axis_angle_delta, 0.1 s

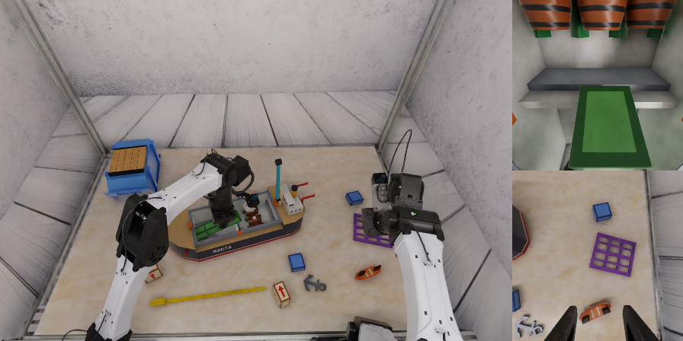R 266 -370 202, 54 -13 -83, -4 -99 13, 45. L 350 54 76, -4 9 -100, -96 -28 1, 26. Camera -136 -49 865, 66 -1 -75, -2 -100 -1

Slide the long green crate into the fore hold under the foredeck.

right position: 0.0 0.0 0.0; gripper: 4.6
left position: 0.0 0.3 -0.1; rotation: 1.00 0.04 -0.03 0.4; gripper: 1.5
